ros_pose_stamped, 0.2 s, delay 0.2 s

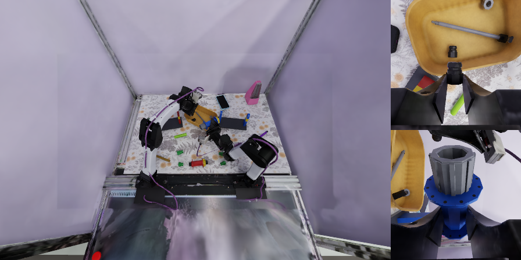R 346 -77 169, 85 52 2, -2 -1 100, 34. L 448 59 140, 41 -39 -83, -68 -73 1, 26. Camera -174 11 958, 51 2 -86, 1 -100 -2
right_pose: {position: {x: 0.3465, y: -0.0770, z: 0.1687}, orientation: {x: 0.343, y: 0.610, z: 0.623, w: 0.350}}
right_gripper: {position: 0.0337}
left_pose: {position: {x: 0.4477, y: 0.0586, z: 0.1404}, orientation: {x: 0.891, y: -0.347, z: 0.272, w: 0.111}}
left_gripper: {position: 0.0258}

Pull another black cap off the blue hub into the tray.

right_gripper: {position: 0.0000}
left_pose: {position: {x: 0.4893, y: 0.0651, z: 0.0904}, orientation: {x: 0.910, y: -0.314, z: 0.268, w: 0.045}}
left_gripper: {position: 0.0001}
